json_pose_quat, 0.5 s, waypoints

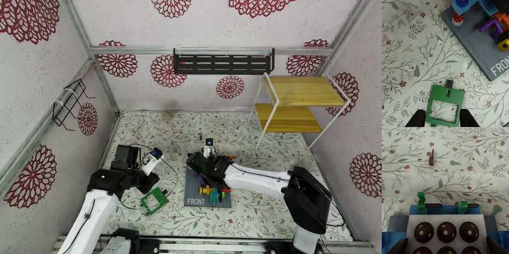R 340 9 117, 77 -4 -64, -3 -100 3, 78. L 219 232 186, 43 -32 -85, -61 -79 -1, 33. Camera -74 76 833, 65 2 -76, 2 -100 -1
{"right": {"position": [0.340, 0.009, 0.117], "rotation": [0.019, 0.905, -0.007, 0.424], "gripper": 0.078}, "left": {"position": [0.219, 0.232, 0.186], "rotation": [0.086, 0.909, -0.311, 0.264], "gripper": 0.033}}

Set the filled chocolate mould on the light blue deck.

{"right": {"position": [0.339, 0.009, 0.103], "rotation": [0.003, 0.895, -0.017, 0.445], "gripper": 0.037}, "left": {"rotation": [0.086, 0.909, -0.310, 0.265], "gripper": 0.032}}
